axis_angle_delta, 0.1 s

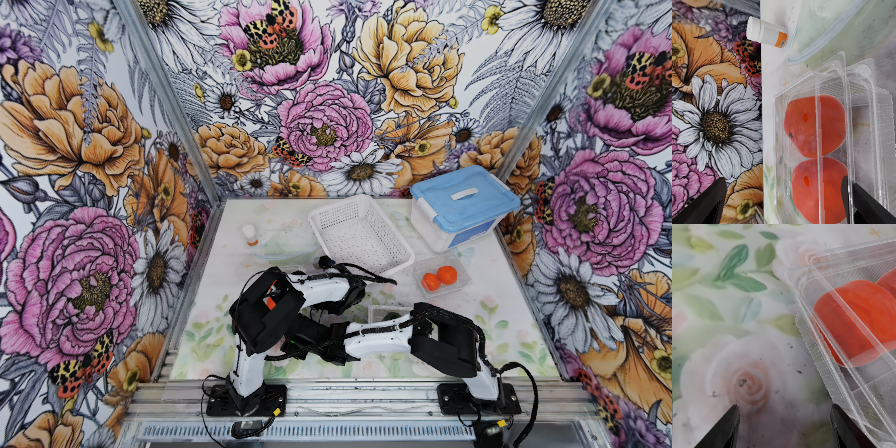R 167 212 41, 39 62 -68, 90 -41 14, 61. L 283 202 113, 51 75 -43, -3 -49 -87, 81. Camera -120 74 891, 64 0 -77, 0 -100 0

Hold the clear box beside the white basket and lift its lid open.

right position: 0.0 0.4 0.5; rotation: 0.75 -0.32 0.58 0.8; gripper: 6.0
left position: 0.7 0.5 3.1; rotation: -0.51 -0.58 -0.64 1.5; gripper: 8.0
